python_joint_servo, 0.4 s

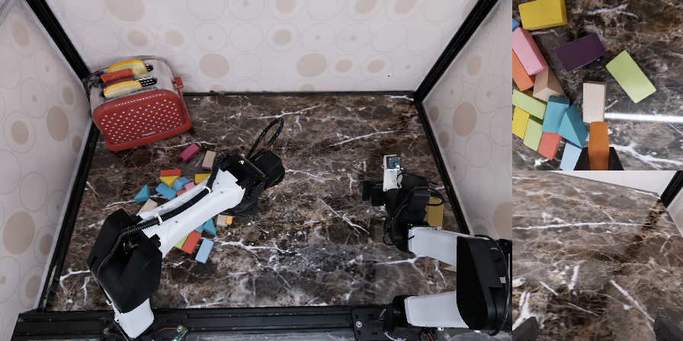R joints -4 88 22 37 3 -11, 376 -343 63, 86 -12 -49, -3 -98 19, 93. L joints -45 108 86 -70 -17 -40, 280 94 100, 19 21 -96, -7 -97 -23, 14. Camera -13 44 836, 48 -2 -88, -2 -100 1
right.servo_j([-0.063, 1.537, 0.391, 0.638, 0.049, -0.190])
right.gripper.move(0.093)
left.servo_j([-0.785, 1.881, 1.510, -1.217, -0.293, -0.698])
left.gripper.move(0.014)

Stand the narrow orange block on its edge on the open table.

left.servo_j([-1.214, 1.992, 1.483, -1.307, -0.754, -0.528])
left.gripper.move(0.000)
